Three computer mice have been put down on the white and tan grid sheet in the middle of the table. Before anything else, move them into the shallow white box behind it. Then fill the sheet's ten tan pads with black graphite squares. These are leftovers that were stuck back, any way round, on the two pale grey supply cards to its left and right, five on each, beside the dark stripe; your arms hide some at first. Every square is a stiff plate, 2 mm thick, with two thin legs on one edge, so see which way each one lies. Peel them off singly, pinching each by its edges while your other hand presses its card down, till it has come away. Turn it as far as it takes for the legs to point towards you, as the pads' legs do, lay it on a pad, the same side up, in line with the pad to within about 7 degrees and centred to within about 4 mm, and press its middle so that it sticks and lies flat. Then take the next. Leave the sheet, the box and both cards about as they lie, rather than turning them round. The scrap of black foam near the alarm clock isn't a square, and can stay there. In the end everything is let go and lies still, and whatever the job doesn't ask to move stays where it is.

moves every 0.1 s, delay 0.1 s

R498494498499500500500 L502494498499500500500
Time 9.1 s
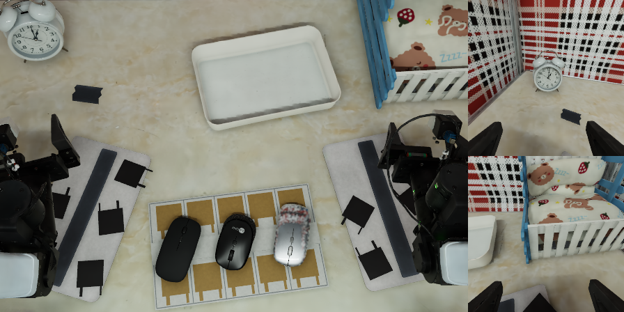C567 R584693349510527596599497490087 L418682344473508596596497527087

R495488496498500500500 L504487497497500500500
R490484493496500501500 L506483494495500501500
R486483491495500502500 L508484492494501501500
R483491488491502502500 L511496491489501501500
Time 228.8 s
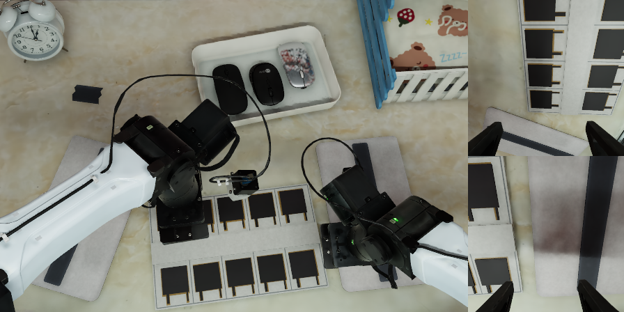C567 R552705298503599515600496508064 L483692312504600507513506401086

L499489498502500497500
L500489498502500497500
L500489498502500497500
L501488498502500497500
L500490499502500497500
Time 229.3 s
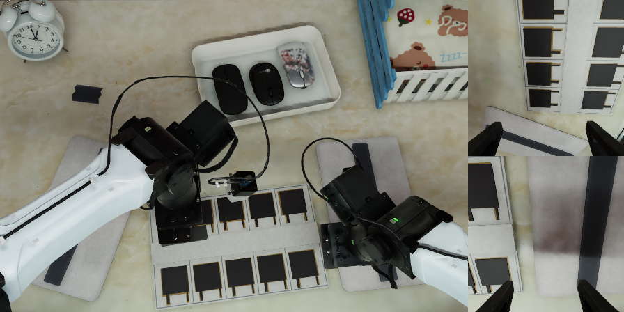C567 R552705298503599515600496508064 L482691312504600507513507401086

L500494499
hold
L501501499
hold
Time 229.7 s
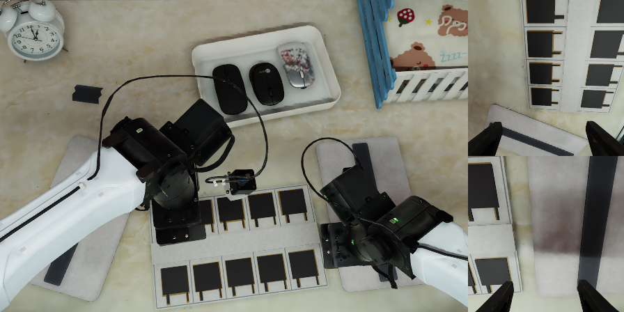C567 R552706298503599515600496508064 L482689311506599509513508401086

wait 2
R501504498498500499500
R502508497496500497500
R503513495494500496500
R504518493491500495500
R505518493491500495500
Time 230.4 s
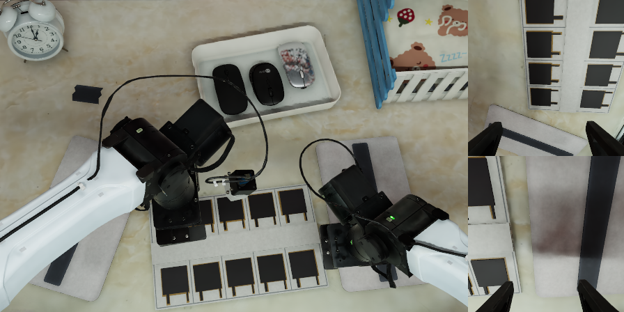C567 R553707298505599512600494508064 L482689311506599509513508401086

R505517493491500495500
R504515493492500495500
R504515493493500496500
R503512494494500496500
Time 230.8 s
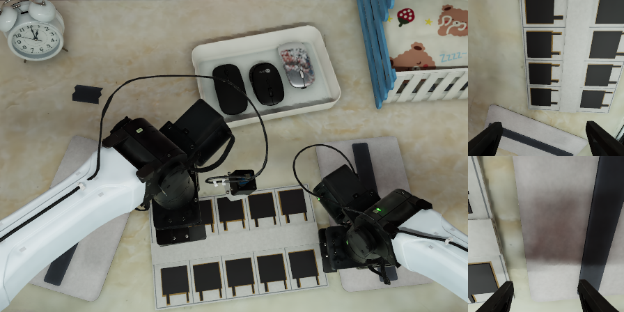C567 R554712296510599503599490508064 L482689311506599509513508401086

R503511494494500497500
R503510495495500497500
R502508495496500498500
R502507496497500498500
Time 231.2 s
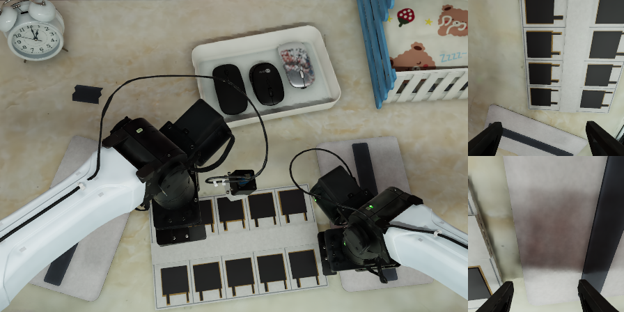C567 R555714295512599500599488509064 L482689311506599509513508401086

R502507497497500498500
R504507497497499498500
R506506498497499498500
R509505498498498499500
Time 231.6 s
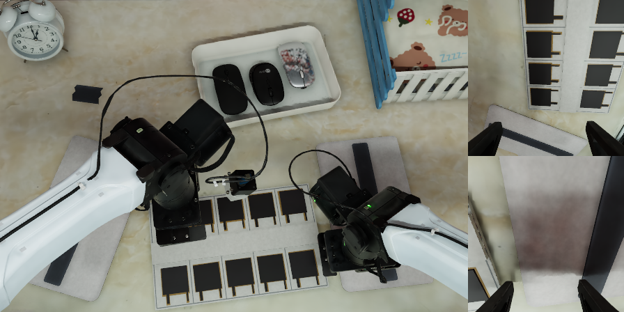C567 R555715294512599499599488509064 L482689311506599509513508401086

R511504499498497499500
R513503498498496499500
R513501500499495500500
R516501499500494499500
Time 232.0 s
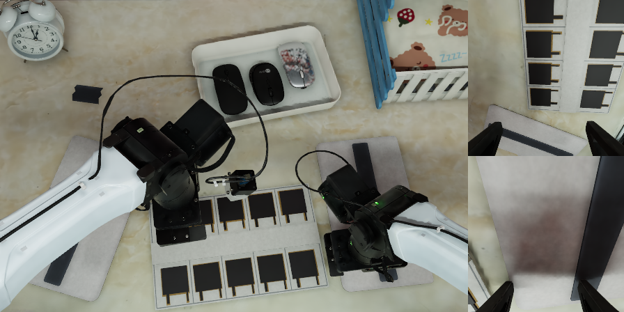C567 R558715294513599497599488510064 L482689311506599509513508401086

R516501500500494499500
R515501500500494499500
R515501501500494499500
R513501501500494499500
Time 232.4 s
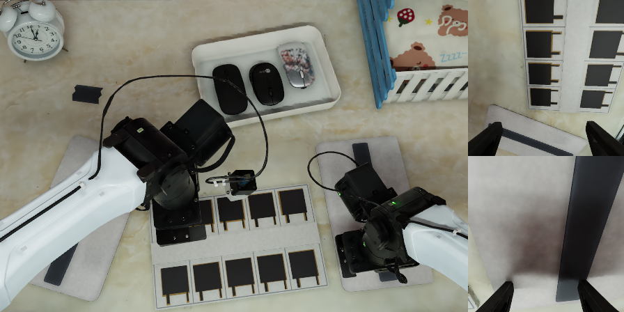C567 R563716294512599497598489514064 L482689311506599509513508401086

R512501501500494499500
R509501501500495498500
R507500501501496498500
R505500501501497498500
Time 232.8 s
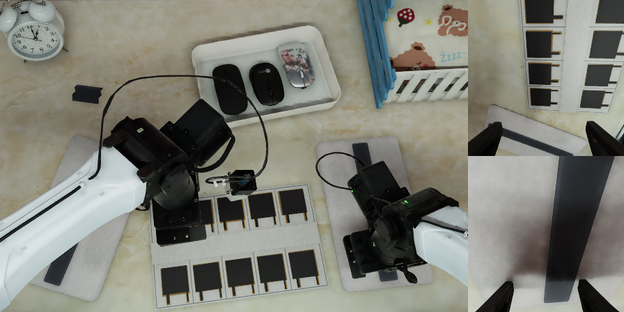C567 R566716294512599498598489518064 L482689311506599509513508401086

R505500500
R504501501
R503501501
R503501501
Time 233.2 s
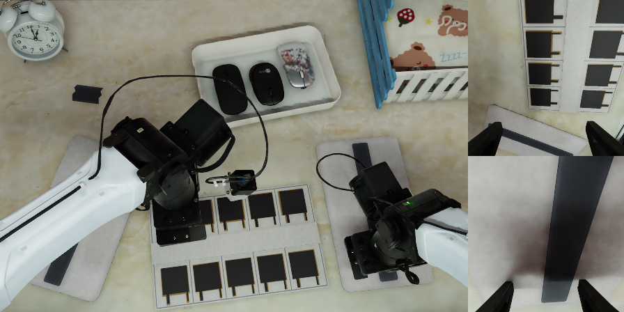C567 R566716294512599498597489519064 L482689311506599509513508401086

R503501501
R502501500
R502500500
R502501500
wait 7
R501496502502500500500
R500492505504500501500
R499489507506500501500
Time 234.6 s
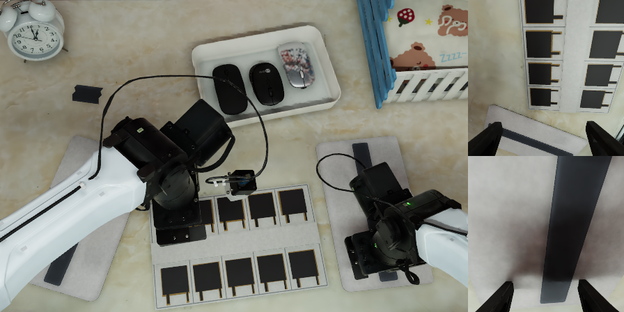C567 R568715295514599500597486519064 L482689311506599509513508401086

R495486507507500504500
R489489504504501505500
R484493501502502505500
R477497499499504505500
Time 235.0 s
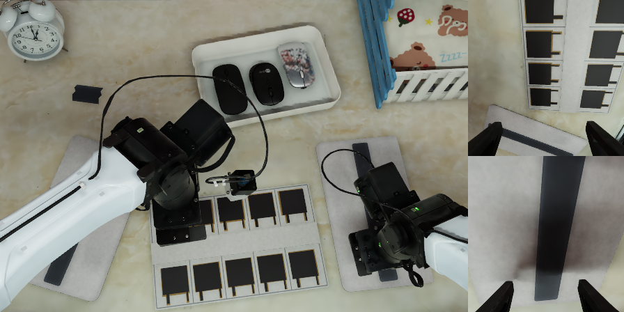C567 R568713297514599507597485518064 L482689311506599509513508401086

R469498498498506505500
R466498499498508505500
R465496500498510506500
R470494501499510506500
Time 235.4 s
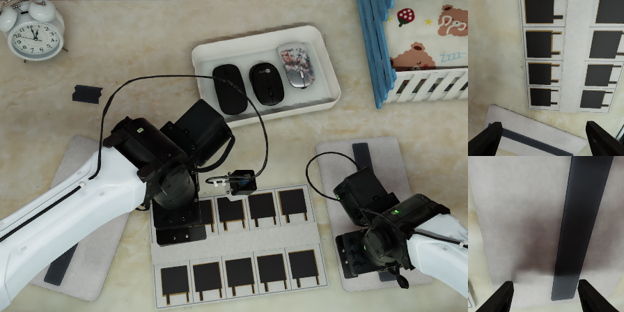C567 R562714296514599505597485516064 L482689311506599509513508401086

R474495500498509506500
R481498497496506504500
R486502495494504503500
R490503494493503503500
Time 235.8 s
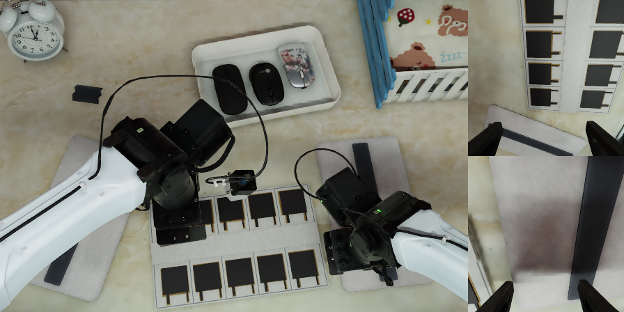C567 R558714296515599504598485510064 L482689311506599509513508401086

R491503494493502503500
R490502495494502503500
R490503495494502503500
R490504495494502503500
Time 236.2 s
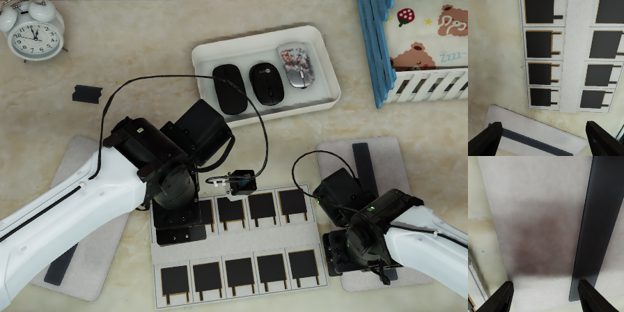C567 R558715295517599501598483510064 L482689311506599509513508401086

R490505494495502503500
R490506494495502504500
R491506494495502504500
R490506494495502504500
R490506494495502504500
R490506494495502504500
R490506494495502504500
R491506494495502504500
R490506494495502504500
R490506494495502504500
R490506494495502504500
R490506494495502504500
R490506494495502504500
R491506494495502504500
R490506494495502504500
R490506494495502504500
R488499497498502506500
R485491500502502508500
R485491501502502508500
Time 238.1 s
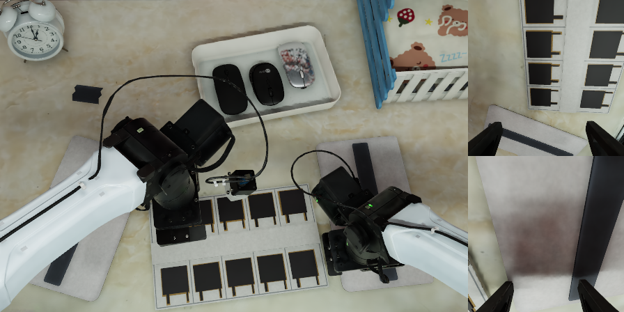C567 R558715295517598501598483510064 L482689311506599509513508401086

R485491500502501508500
R487494498500501506500
R488496497498501505500
R490500496496501504500
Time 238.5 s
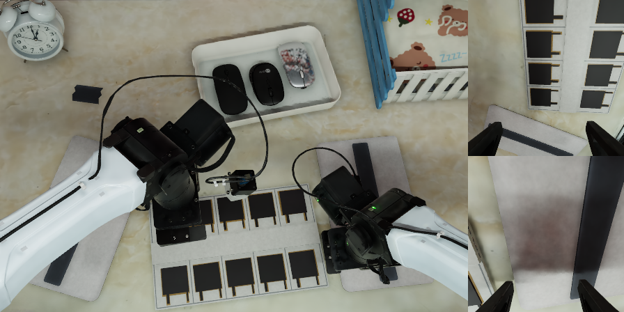C567 R557714296515599504598485509064 L482689311506599509513508401086

R491502495495501504500
R493505494494500502500
R494506493494500501500
R494506494494501502500
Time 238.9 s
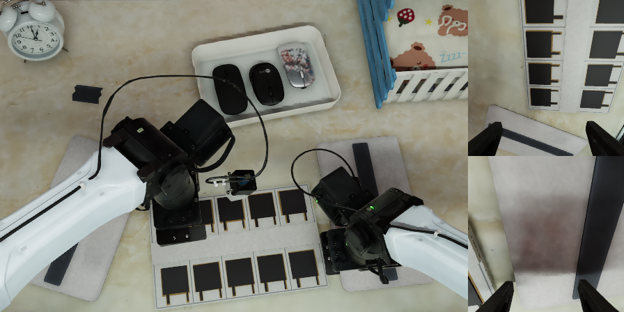C567 R557715295516599501598484509064 L482689311506599509513508401086

R493504495495501502500
R493504496496501503500
R493504496496501502500
R493504496496500502500
R494504496496500502500
R494504496496501502500
R493504496496500502500
R494504496496500502500
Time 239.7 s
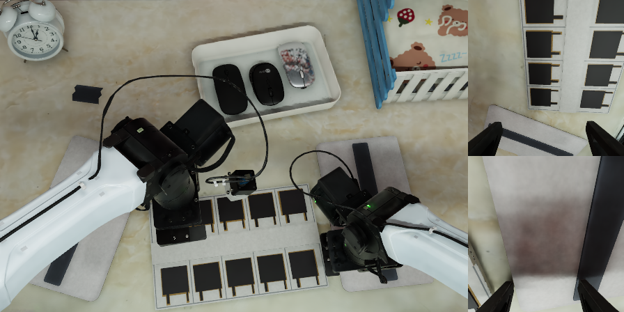C567 R557715295516599500598484509064 L482689311506599509513508401086

R494504496497500502500
R496503496498501502500
R496503497
R496503497
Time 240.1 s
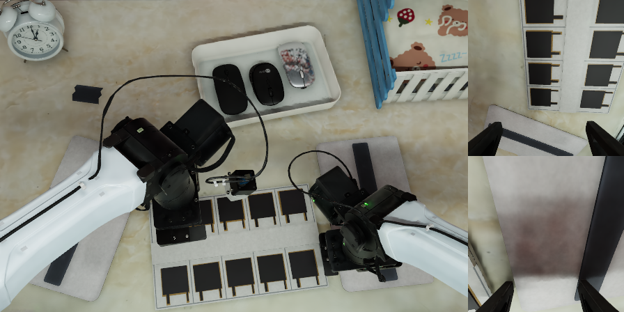C567 R557716295516599498598484509064 L482689311506599509513508401086

R496503497
R496503497
R496503497
R496503497
R496503497
R496503497
R496503497
R498503497498499502500
R500503497
R503503497498498502500
R506503497498497501500
R509503497498496501500
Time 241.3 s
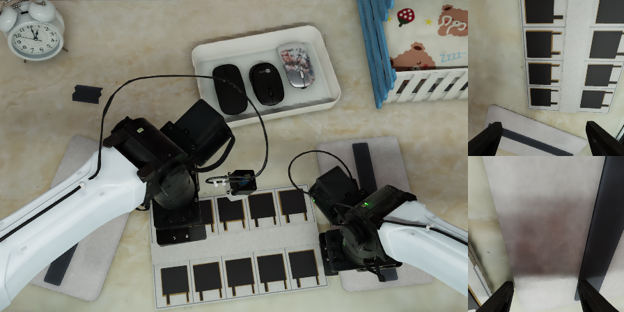C567 R557716295515599498598485509064 L482689311506599509513508401086

R512503497498496501500
R516503496498496500500
R520502496499495498500
R523501496499495496500
